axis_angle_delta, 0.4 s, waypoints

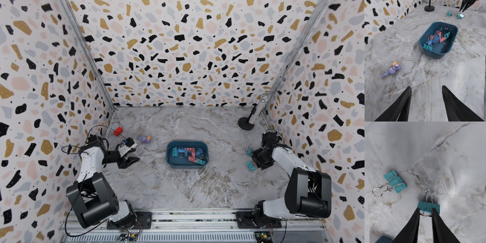R 273 -361 54, 22 -6 -97, -91 -36 -18, 20. L 265 296 153, 39 -70 -59, -87 -49 0, 59. Camera -123 74 891, 64 -2 -77, -1 -100 2

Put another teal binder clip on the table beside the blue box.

right position: 0.1 0.3 -0.9; rotation: 0.98 0.20 0.04 1.8; gripper: 4.4
left position: 0.0 0.0 0.0; gripper: 6.0
